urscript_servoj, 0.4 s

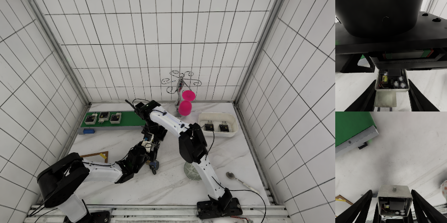R joints 39 132 126 -84 4 68, 354 -29 117, 6 -5 -100, -47 -88 2, 79. L joints -53 99 37 39 -23 -9, 314 -12 110, 81 -46 -36, -49 -87 0, 59. Camera -135 -68 860, 67 -4 -74, -9 -100 -2
servoj([0.6823, 2.3047, 2.2044, -1.4709, 0.0760, 1.1830]) # right
rq_move(39) # right
servoj([-0.9255, 1.7197, 0.6466, 0.6721, -0.4041, -0.1496]) # left
rq_move(94) # left

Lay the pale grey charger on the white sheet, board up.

servoj([0.6590, 2.2381, 2.1837, -1.4299, 0.0698, 1.1593]) # right
rq_move(37) # right
servoj([-0.9482, 1.6886, 0.5898, 0.6971, -0.4387, -0.1630]) # left
rq_move(133) # left
